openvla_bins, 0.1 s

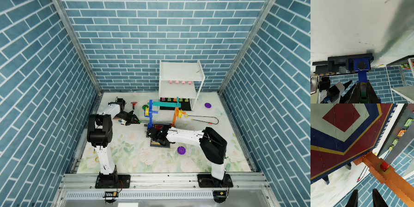R 125 186 880, 42 -12 90, -17 -98 -6, 23. L -122 139 943, 72 44 54, 8 -82 57, 10. Camera 892, 0 -63 -78

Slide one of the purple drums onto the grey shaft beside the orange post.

128 128 128 128 128 128 66 131 128 128 128 128 128 0
